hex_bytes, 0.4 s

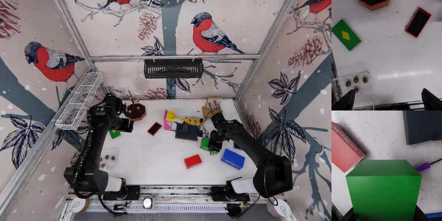R 261 775 361, -13 99 9, 36 -3 93, 61. L -255 652 409, 3 96 28, 99 0 -11, 90. Camera 899, -2 77 64, 100 2 0

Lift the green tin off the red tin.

678C698007D0747E5F720800800800800800800000
